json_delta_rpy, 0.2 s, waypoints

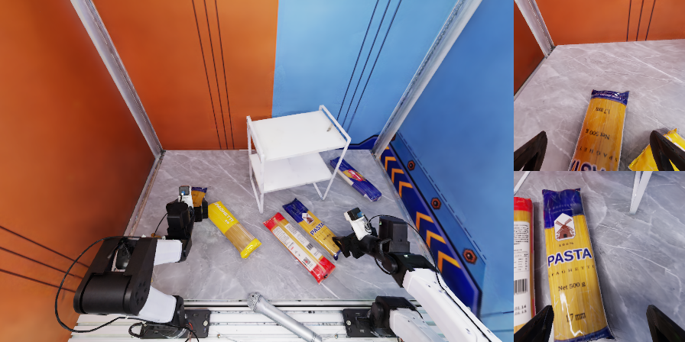R 251 -256 82, 64 33 -70, 45 -89 -1, 85. L 387 322 91, 92 14 -37, 11 -99 -10, 96. Camera -54 57 792, 65 0 -76, 0 -100 -1

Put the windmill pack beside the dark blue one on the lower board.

{"right": {"position": {"x": -23.9, "y": 12.0, "z": 0.4}, "rotation": {"roll": -1.2, "pitch": 3.6, "yaw": 7.4}}}
